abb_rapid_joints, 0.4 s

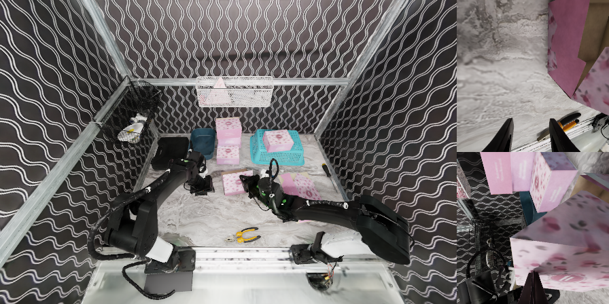R joints 52 83 35 28 17 97, 300 -10 162, 79 52 -33, -29 -16 -94, 0. L joints -19 92 63 -54 22 -23, 266 147 97, -1 -39 -92, 5 -92 39, 40. Camera -60 72 799, 63 -3 -78, -5 -100 0
T_ROB_R: MoveAbsJ [51.7,83.0,34.9,28.3,17.3,97.2], vmax, fine, tool0;
T_ROB_R: g_MoveTo 0.0;
T_ROB_L: MoveAbsJ [-19.1,91.6,63.1,-53.7,22.3,-23.3], vmax, fine, tool0;
T_ROB_L: g_MoveTo 40.1;

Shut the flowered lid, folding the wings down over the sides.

T_ROB_R: MoveAbsJ [50.7,84.1,40.2,27.6,16.5,97.6], vmax, fine, tool0;
T_ROB_L: MoveAbsJ [-18.9,89.6,61.2,-49.3,24.1,-21.7], vmax, fine, tool0;
T_ROB_L: g_MoveTo 40.0;
